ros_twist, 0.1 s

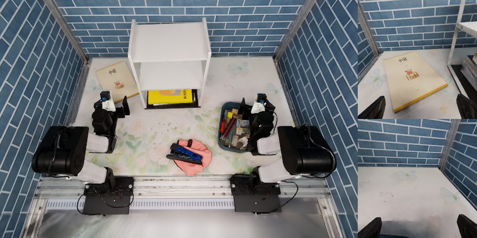R 354 -338 124, 97 -19 -16, -17 -98 12, 93. L 369 305 129, 99 4 -16, 3 -100 -4, 93. Camera -110 9 845, 46 0 -89, -1 -100 0

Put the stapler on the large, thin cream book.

right_twist: {linear: {x: 0.000, y: 0.000, z: 0.000}, angular: {x: 0.00, y: 0.00, z: 0.00}}
right_gripper: {position: 0.093}
left_twist: {linear: {x: -0.065, y: -0.060, z: 0.000}, angular: {x: 0.10, y: 0.34, z: -0.48}}
left_gripper: {position: 0.093}
